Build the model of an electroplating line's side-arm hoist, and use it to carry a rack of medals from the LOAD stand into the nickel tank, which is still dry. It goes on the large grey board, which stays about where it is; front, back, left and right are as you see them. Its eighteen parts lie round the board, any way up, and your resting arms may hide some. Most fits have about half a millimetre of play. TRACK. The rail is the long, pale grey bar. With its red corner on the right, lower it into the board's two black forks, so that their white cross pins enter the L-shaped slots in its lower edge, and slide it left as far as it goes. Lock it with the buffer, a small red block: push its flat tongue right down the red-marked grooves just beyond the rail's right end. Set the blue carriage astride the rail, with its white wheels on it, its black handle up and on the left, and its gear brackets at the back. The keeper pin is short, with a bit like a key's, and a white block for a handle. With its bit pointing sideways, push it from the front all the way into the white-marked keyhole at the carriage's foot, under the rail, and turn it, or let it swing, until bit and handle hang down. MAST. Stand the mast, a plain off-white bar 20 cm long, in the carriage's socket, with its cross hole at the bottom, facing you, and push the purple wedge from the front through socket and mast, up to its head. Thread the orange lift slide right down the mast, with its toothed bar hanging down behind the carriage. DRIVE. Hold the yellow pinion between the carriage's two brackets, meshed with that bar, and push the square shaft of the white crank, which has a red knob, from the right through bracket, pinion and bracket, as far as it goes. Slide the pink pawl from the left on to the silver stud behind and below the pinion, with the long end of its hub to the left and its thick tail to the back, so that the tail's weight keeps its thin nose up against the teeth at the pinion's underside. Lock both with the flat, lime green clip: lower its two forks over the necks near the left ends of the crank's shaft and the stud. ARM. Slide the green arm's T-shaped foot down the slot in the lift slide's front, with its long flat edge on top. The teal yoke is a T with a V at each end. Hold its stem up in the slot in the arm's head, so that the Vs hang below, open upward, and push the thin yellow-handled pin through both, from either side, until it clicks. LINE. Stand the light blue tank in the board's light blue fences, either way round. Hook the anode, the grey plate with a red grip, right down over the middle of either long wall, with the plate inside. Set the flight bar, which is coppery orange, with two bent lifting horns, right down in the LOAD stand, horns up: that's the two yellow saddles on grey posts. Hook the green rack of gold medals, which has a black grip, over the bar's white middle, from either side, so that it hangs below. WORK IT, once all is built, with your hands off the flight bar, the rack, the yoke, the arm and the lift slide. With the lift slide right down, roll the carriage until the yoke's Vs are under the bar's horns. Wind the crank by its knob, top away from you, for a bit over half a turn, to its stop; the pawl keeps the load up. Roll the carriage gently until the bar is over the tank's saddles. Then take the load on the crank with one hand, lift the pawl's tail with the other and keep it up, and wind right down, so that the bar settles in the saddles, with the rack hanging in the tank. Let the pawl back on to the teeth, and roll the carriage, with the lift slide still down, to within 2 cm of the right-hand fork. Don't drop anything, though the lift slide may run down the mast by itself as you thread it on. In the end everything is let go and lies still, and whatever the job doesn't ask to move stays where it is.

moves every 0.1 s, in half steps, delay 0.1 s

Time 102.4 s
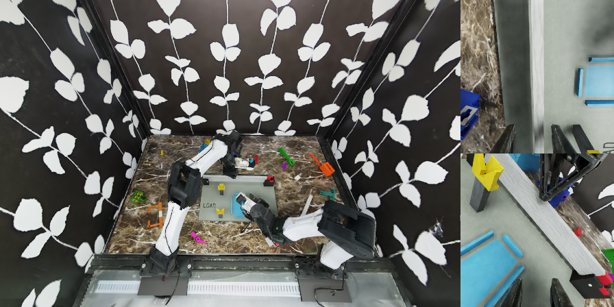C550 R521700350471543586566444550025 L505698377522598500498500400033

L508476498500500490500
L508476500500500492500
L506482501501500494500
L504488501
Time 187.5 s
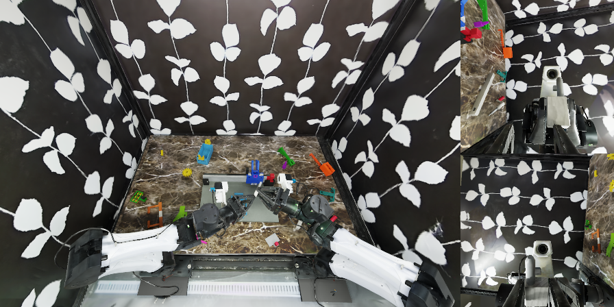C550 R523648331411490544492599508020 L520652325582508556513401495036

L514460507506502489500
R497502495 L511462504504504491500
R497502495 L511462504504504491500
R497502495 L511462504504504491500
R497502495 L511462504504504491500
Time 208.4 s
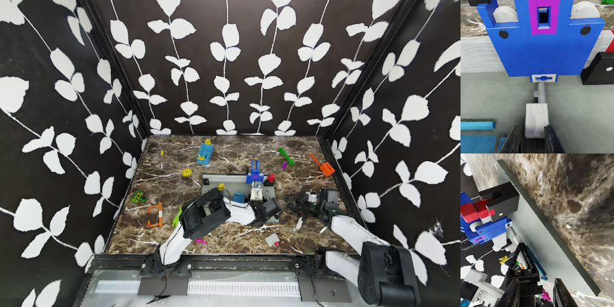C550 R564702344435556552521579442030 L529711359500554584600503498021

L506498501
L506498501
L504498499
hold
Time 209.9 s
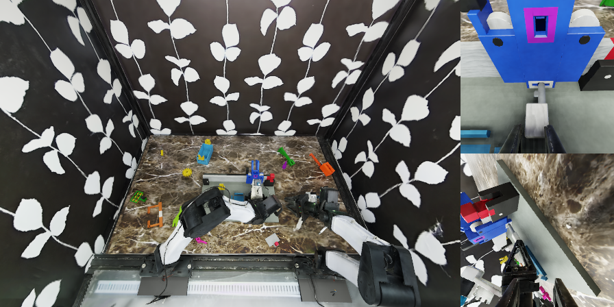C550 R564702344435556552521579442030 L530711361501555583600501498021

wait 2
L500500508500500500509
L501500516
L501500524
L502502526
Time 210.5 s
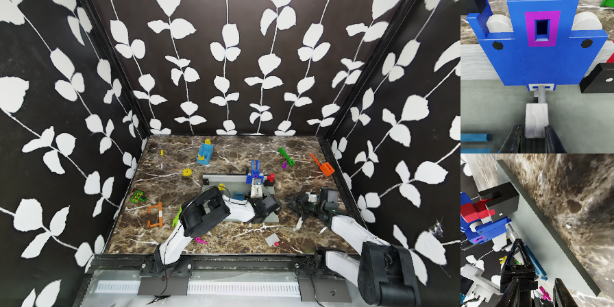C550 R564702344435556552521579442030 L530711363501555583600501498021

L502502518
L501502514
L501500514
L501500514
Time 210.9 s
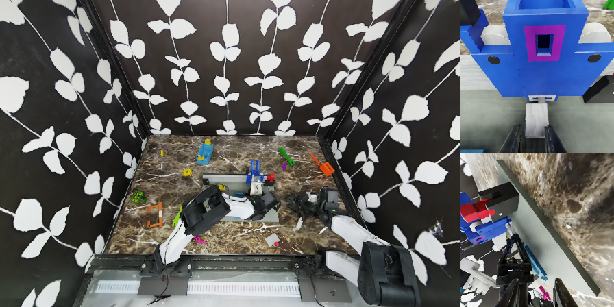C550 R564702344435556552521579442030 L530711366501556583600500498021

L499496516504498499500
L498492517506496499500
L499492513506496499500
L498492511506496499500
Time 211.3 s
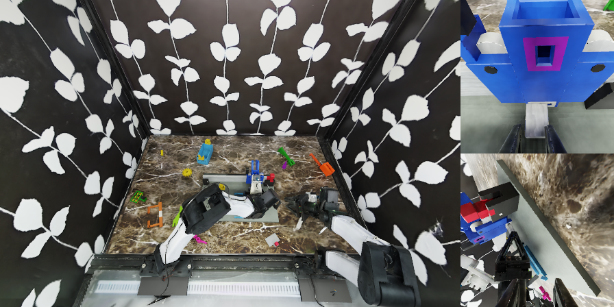C550 R564702344435556552521579442030 L530711367502555583600500498021

L498492511506496499500
L498492511506496499500
L498492511506496499500
L498492511506496499500
L498492511504496499500
L498492511
L498492509
L496492509
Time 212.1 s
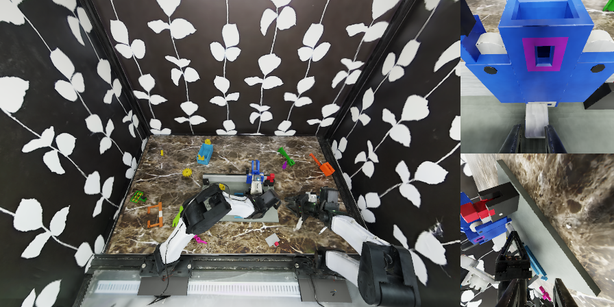C550 R564702344435556552521579442030 L530711367501555583600500498021

L496492509
L496492509
L496492509
L496492509
L496492509
L496492509
L496492511504498499500
L497494513504500499500
L497494513502498500500
L497492513500496498500
L497492513501494496500
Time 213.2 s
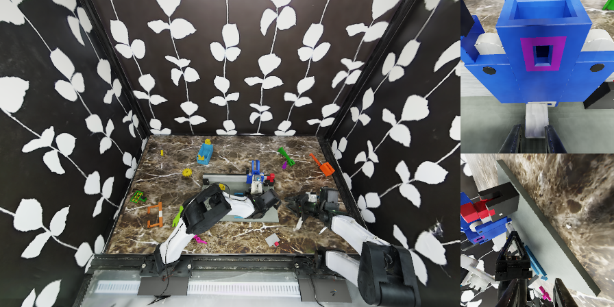C550 R564702344435556552521579442030 L530711367501555583600502497021

L496492511505494495500
L496494509503496495500
L496494509503498495500
L496494509
L495496507
L495490513505496495500
L492486518507494492500
L492486518507494492500
L494486518507494492500
L494486518507494492500
L494486518507494492500
L494486518507494492500
L492486518507494492500
L494486518507494492500
L492486518507494492500
L494486518507494492500
L492486518507494492500
L492486518507494492500
L494486518507494492500
L494486518507494492500
L495490513505496495490
L496492509503498495490
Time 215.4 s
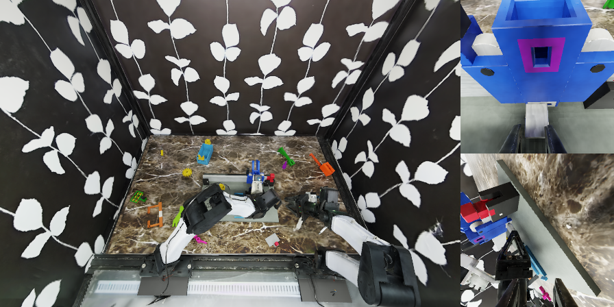C550 R564702344435555552521579442030 L530711367501555583600502497021

L501496504502500498490
L503500497500502500490
L503500497500502500524
L503500497500500500524
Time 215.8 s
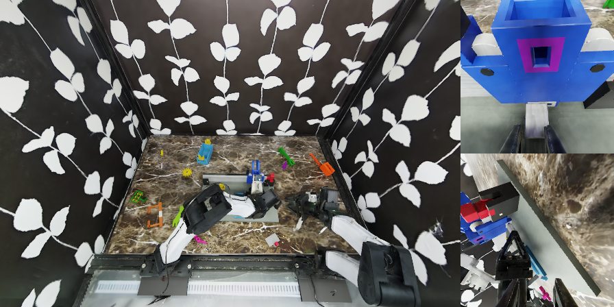C550 R564702344435555552521579442030 L530711367501555583600502497024

L501502496498500500516
L501510485
L498516480495504503500
L498518480493504506500
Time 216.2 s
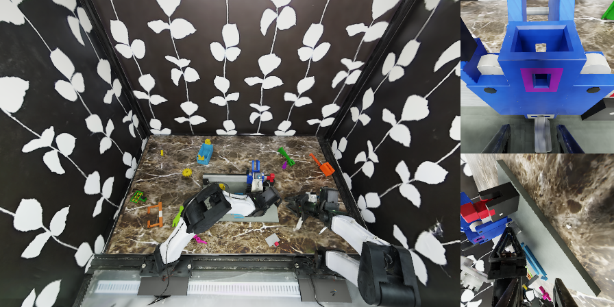C550 R564702344435555552521579442030 L531709370501553585600500499043

L498514474493504506500
L496510470493504506500
L496500462495504503500
L495492456
L494478446
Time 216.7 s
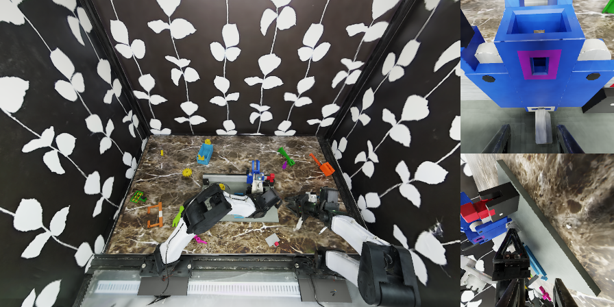C550 R564702344435555552521579442030 L531711367500555584600503498043

L496458442
L495452456
L492462473
L487476488
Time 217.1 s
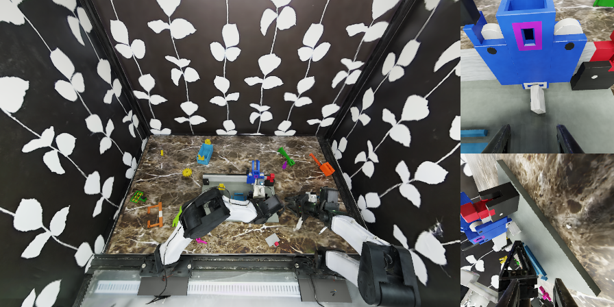C550 R564702344435555552521579442030 L532708360502555583600503495043

L486486491
L486486493
L489486494
L491484496
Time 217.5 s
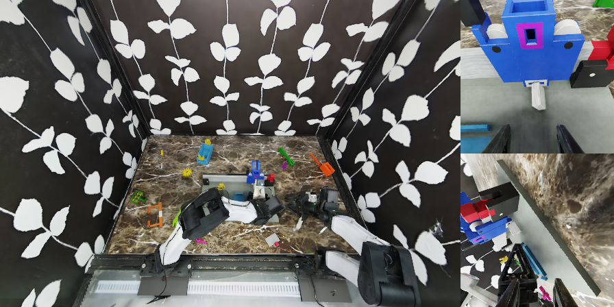C550 R564702344435555552521579442030 L531708359502556583600503496043

L497486497
L498492498
hold
L498504498
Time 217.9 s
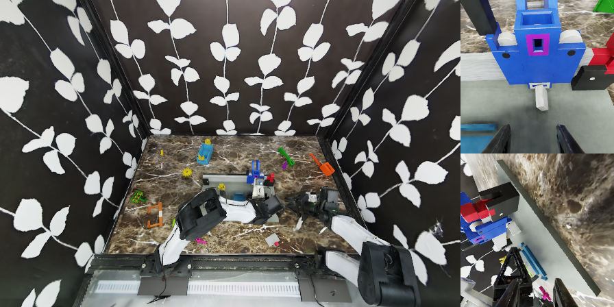C550 R564702344435555552521579442030 L530706359502555583600502497043

hold
hold
hold
R512496497497500497513
R523490495496500493513
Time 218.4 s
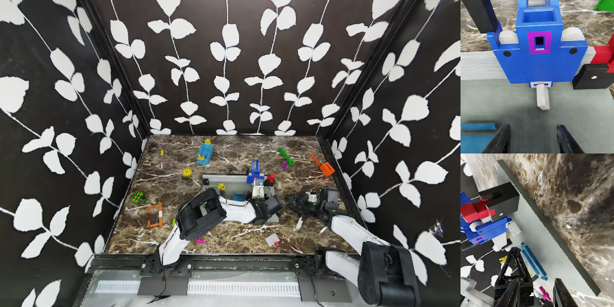C550 R564702344435556552521579442033 L530706359501555583600502497043

R536490496488498482507
R540494494480494474500
R545506490468488464500
R550522485458484458500
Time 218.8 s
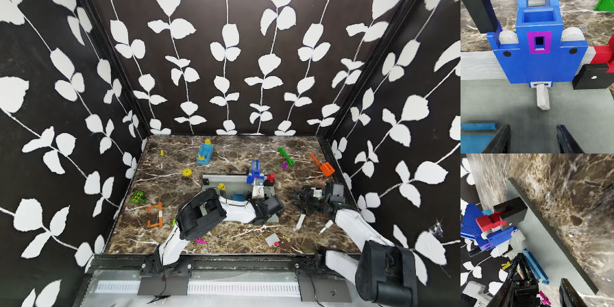C550 R571697348441562552527576441042 L530706359501555583600502497043

R552532474449480454500
R550532467447476452500
R548528459445470453500
R549526453445466455500
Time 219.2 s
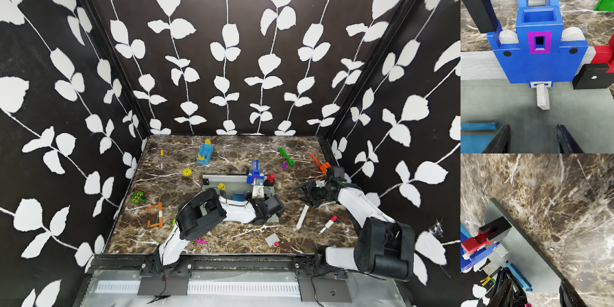C550 R579698351453581535546556431042 L530706359501555583600502497043

R546524447444462457500
R543522442442458459500
R538518441443458465500
R536514439446460469500
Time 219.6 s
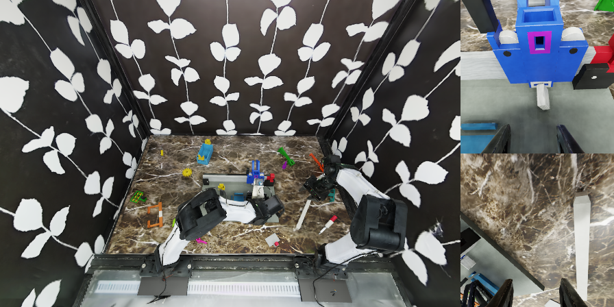C550 R587700352469594512566530431042 L530706359501555583600502497043

R529514436452464476500
R524514440457468481500
R514518442462474486500
R509522447469478490500
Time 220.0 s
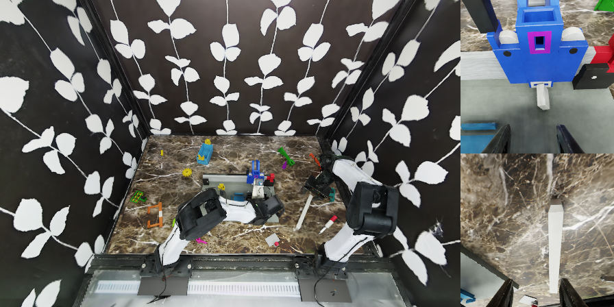C550 R592702349480598492578511438042 L530706359501555583600502497043

R502516453474484493500
R499508459479490496500
R495506460481492498500
R494504462482494500500
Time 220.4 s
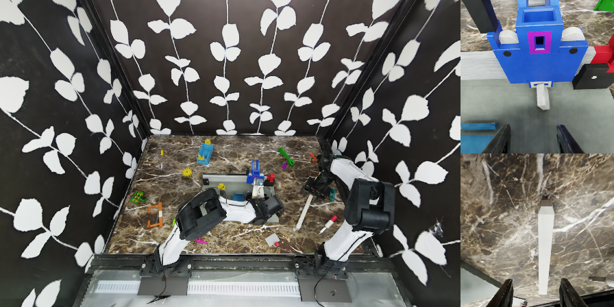C550 R594704348484598487581505442042 L530706359501555583600502497043

R492504463482494502500
R492504463482496502500
R493504467484496501500
R496502474488498501500
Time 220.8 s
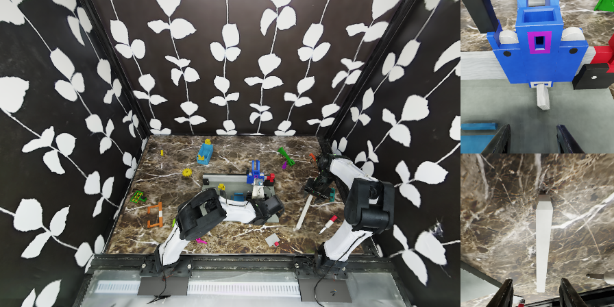C550 R593704346485597484582503443042 L530706359501555583600502497043

R498502480492498500500
R499502488
R498502492
hold
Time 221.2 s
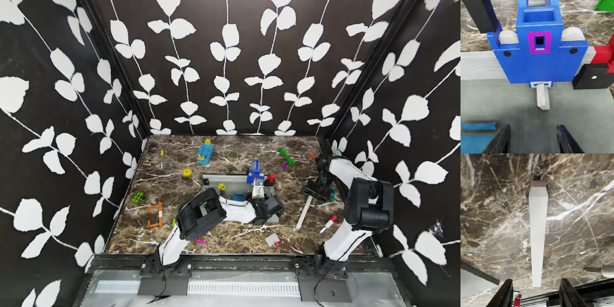C550 R593704343485597479583501444042 L530706359501555583600502497043

hold
hold
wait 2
R498512500
R497522497
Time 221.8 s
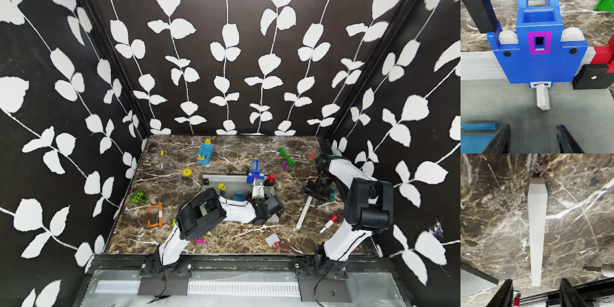C550 R593704343485596478583500444042 L530706359501555583600502497043

R495536495
R496544501
R498534509
R499532513506502501500
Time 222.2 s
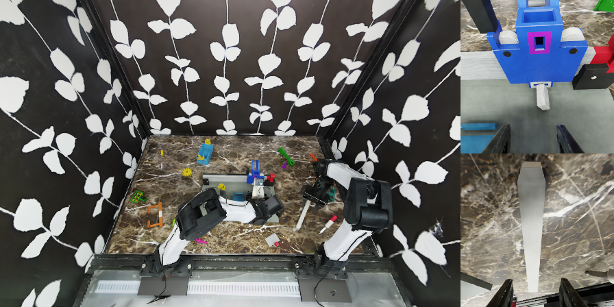C550 R592709339485596476583499445042 L530706359501555583600502497043

R497530515508502500500
R496528511506502501500
R496526511506502501500
R497522513506504501500
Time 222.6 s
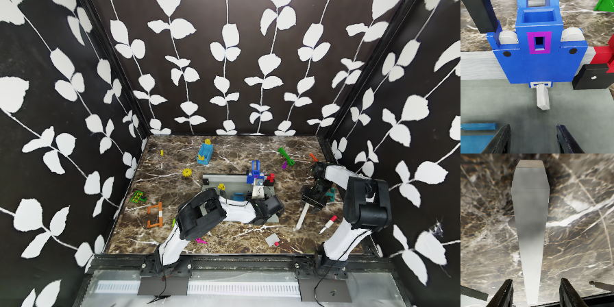C550 R591713339485596476584499445042 L530706359501555583600502497043

R499518513506504501500
R498516511
R498518511
R496520509
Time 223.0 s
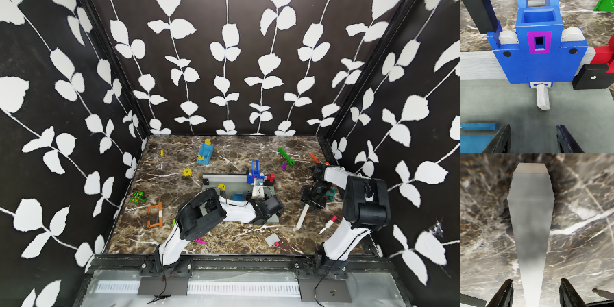C550 R591716339485596477584500445042 L530706359501555583600502497043

R496522509
R496516509
R499510513
R499504513
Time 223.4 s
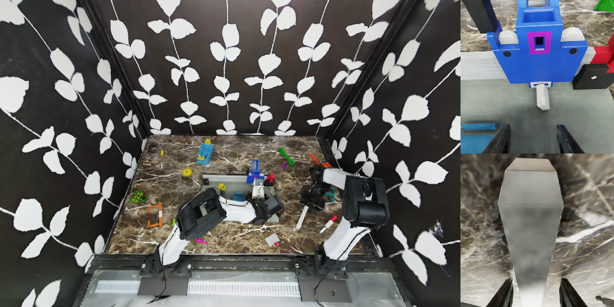C550 R591718338485596477584500446042 L530706359501555583600502497043

R499504513
R498504511
R498504511
R500502508
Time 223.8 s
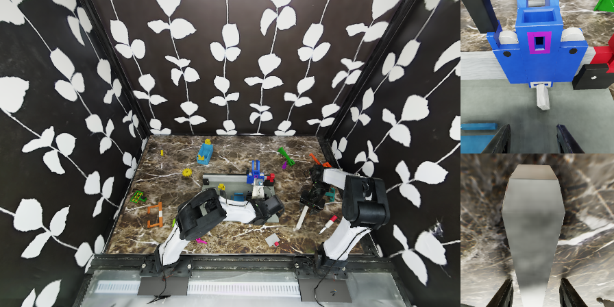C550 R591718339485596478584500445042 L530706359501555583600502497043

R499502506
R499500504
hold
hold
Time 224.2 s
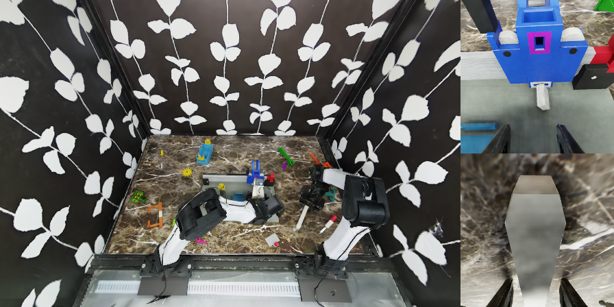C550 R591719339485597479583500444042 L530706359501555583600502497043

hold
R500498500500500500460
R500498500500500500460
R500498500500500500481
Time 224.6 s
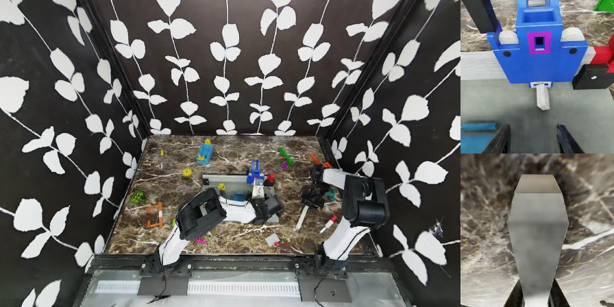C550 R591719339485596479583501444017 L530706359501555583600502497043

R500498500500498500486
R500498500500498500486
R500498500500500500486
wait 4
R500486500
R500474502
R501450514506498501490
R500430527513496501490
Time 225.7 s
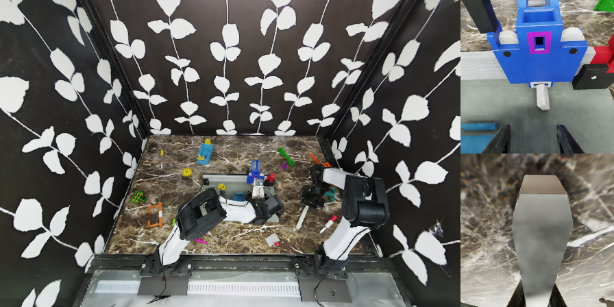C550 R591718340485596478583501444015 L530706359501555583600502497043

R489416543524488507490
R477410556534480513490
R463420557535472519490
R455428557534466523490
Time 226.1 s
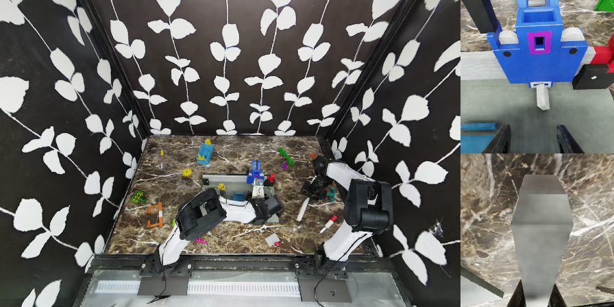C550 R590707348483598489585509448015 L530706359501555583600502497043

R450436554534462523490
R448438554536460525490
R446442553536458525490
R444440553538458526490
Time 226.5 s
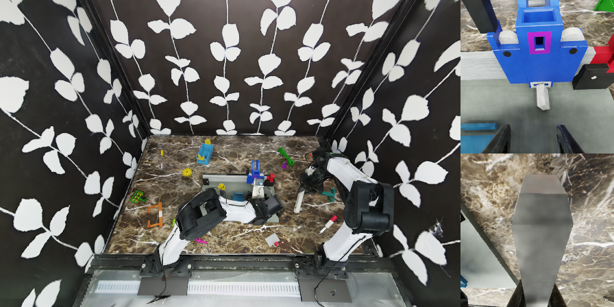C550 R583700356473596499590525464016 L530706359501555583600502497043

R442440553540456526490
R440442552540456526490
R440442554542456526490
R438442554544456525490
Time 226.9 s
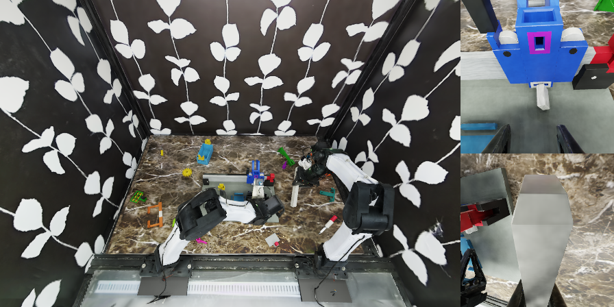C550 R576693362462592506591539486016 L530706359501555583600502497043

R438444554544456525490
R438446552544456525490
R437446550545456527490
R439448548545456527490
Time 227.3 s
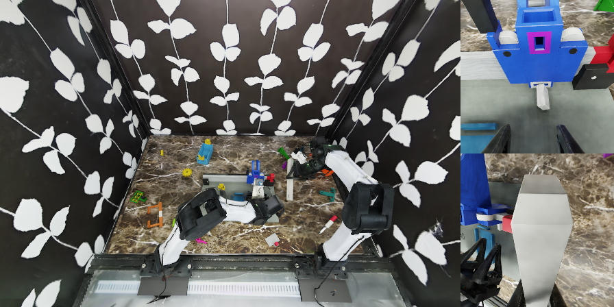C550 R568686367450586513587549510016 L530706359501555583600502497043

R438448546545456527490
R436446545546456525490
R436444543549456526490
R437442538549456526490
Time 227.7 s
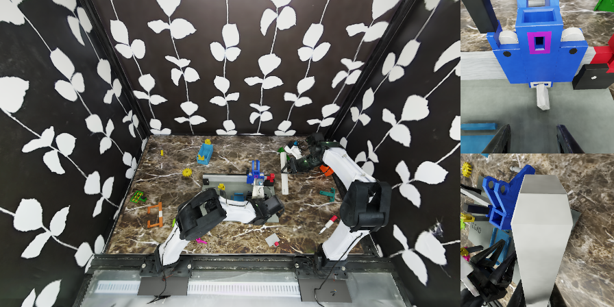C550 R560680372439578515577554534016 L530706359501555583600502497043

R438440536549456526490
R438440536549458526490
R439440532551458528490
R440440527551458528490
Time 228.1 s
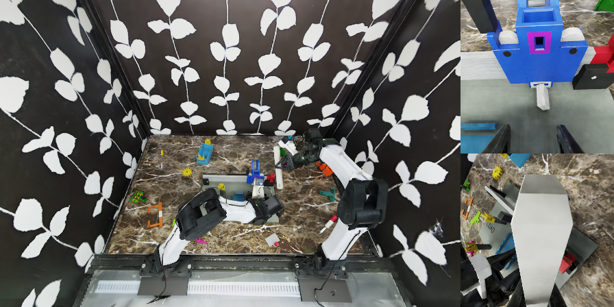C550 R552674376429568515563553557016 L530706359501555583600502497043

R442440525551458528490
R442438523553460529490
R443438520553460529490
R444440516553460529490
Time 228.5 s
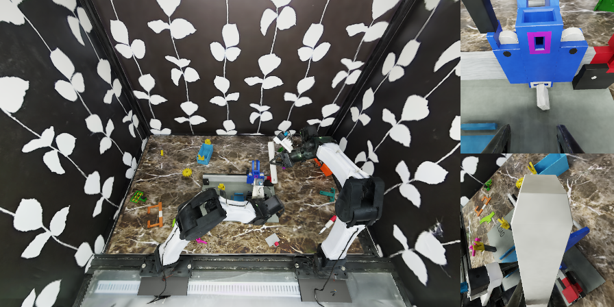C550 R545669378420558514546547575016 L530706359501555583600502497043

R446440516555460529490
R447444511556462531490
R448446507556462531490
R450450505554464531490
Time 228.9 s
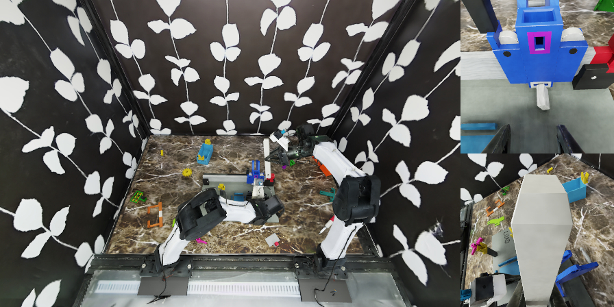C550 R538663379412547510528534590016 L530706359501555583600502497043

R456460503551466530490
R460468503549468528490
R467480501542472526490
R473490498536478523490
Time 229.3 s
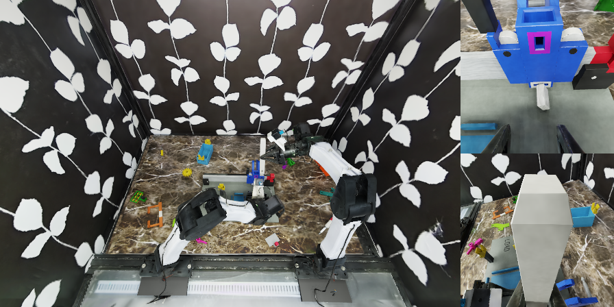C550 R533660379407536505512518598016 L530706359501555583600502497043

R481496496526484517490
R487502495519488514490
R489500496517488513490
R489504496517490511490
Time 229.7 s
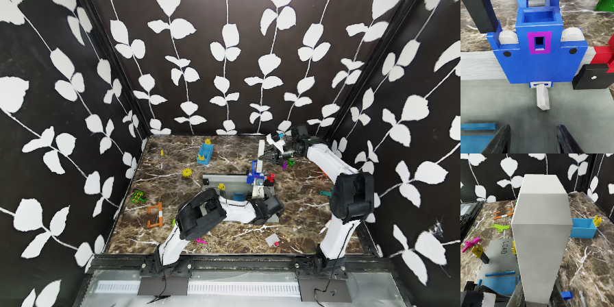C550 R531661378405531503506510599016 L530706359501555583600502497043

R489508496515490511490
R489506496512492510490
R491500498510492510490
R491494498510494508490
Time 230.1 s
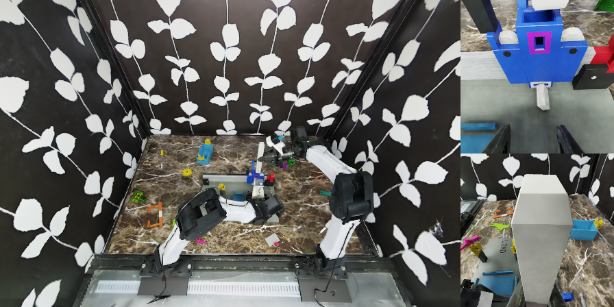C550 R530663378405530502504507600016 L530706359501555583600502497043

R493494497508494509490
R493494497508494509490
R493496497506494509490
R493496497506494507490
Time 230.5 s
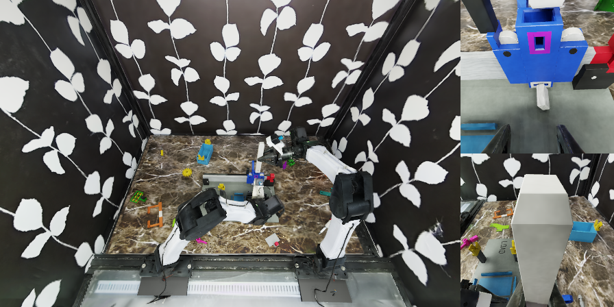C550 R530662378404529502503505600016 L530706359501555583600502497043

R496496499503496505490
hold
hold
hold
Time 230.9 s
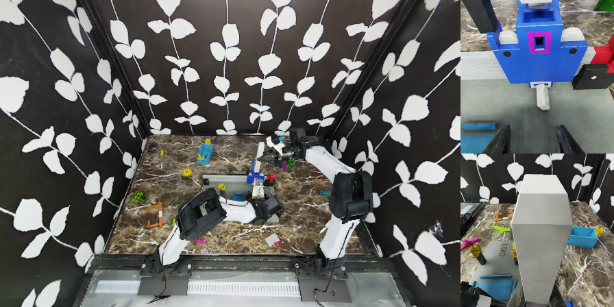C550 R529662378403526500501503600016 L530706359501555583600502497043

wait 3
R500506500
R500510500
R500514500
R500514500
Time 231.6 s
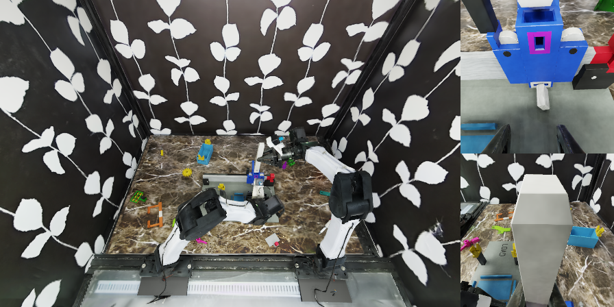C550 R529662378403526500501504600016 L530706359501555583600502497043

R500508502
R500504502
hold
hold
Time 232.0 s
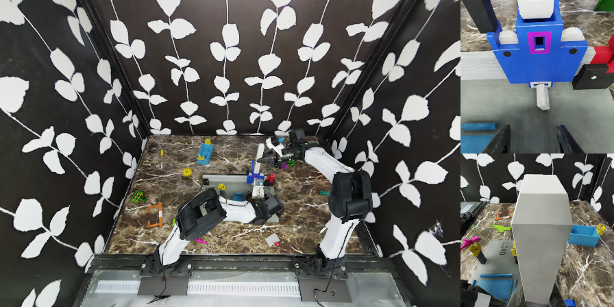C550 R529664378403526500501504600016 L530706359501555583600502497043

hold
R500502502
R500504502
R500508500
R500510500
R500510500500498498490
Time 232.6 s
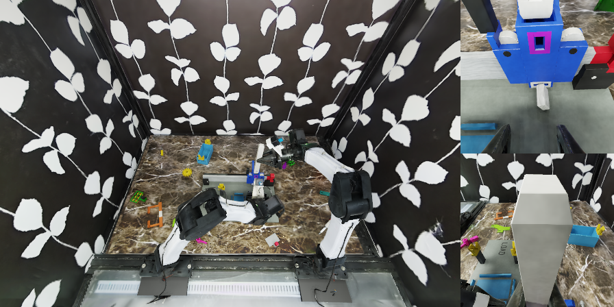C550 R529664378403526500501503600016 L530706359501555583600502497043

R500508502
R500506502
hold
R500492502
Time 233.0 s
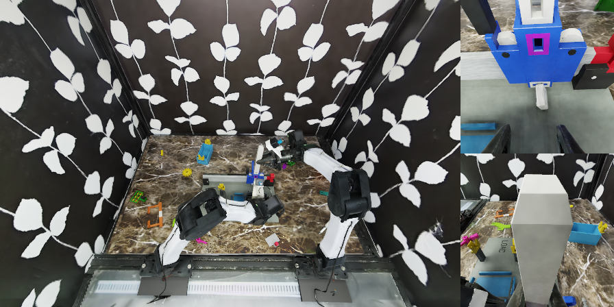C550 R529667378403526499500504600016 L530706359501555583600502497043

R500490502
R500490502
R500492502
R500494500
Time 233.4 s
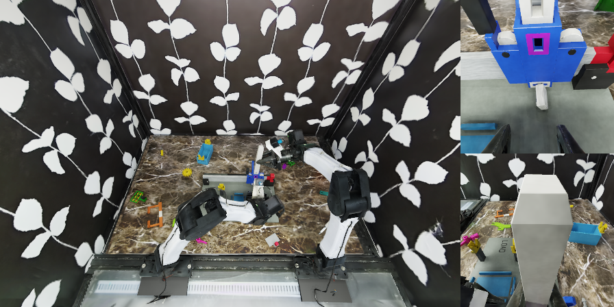C550 R529666378404526499500503600016 L530706359501555583600502497043

hold
hold
hold
hold
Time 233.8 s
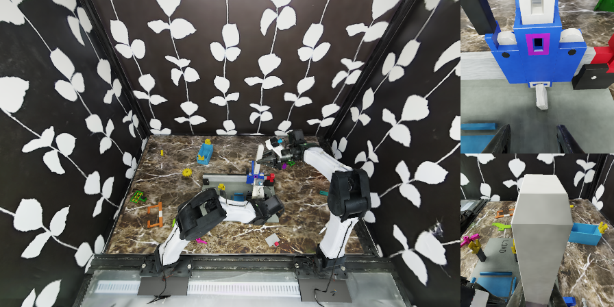C550 R529666378404526499500504600016 L530706359501555583600502497043

R500508502502502500509
R500516502
R500526500
R500534498
R500528498
